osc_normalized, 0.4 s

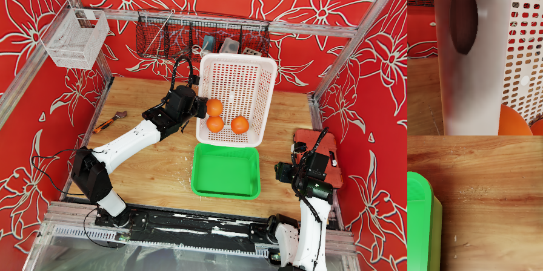R 216 -310 164, 60 13 -79, 0 -99 -17, 60. L 411 22 292, 81 -41 -41, -35 -91 22, 9. Camera -154 -16 971, 51 3 -86, 10 -100 2

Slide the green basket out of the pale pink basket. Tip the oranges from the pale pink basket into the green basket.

[-0.003, -0.001, -0.004, 0.011, -0.003, 0.000, -0.30, 0.002, 0.002, -0.006, 0.008, -0.002, 0.002, 1.00]
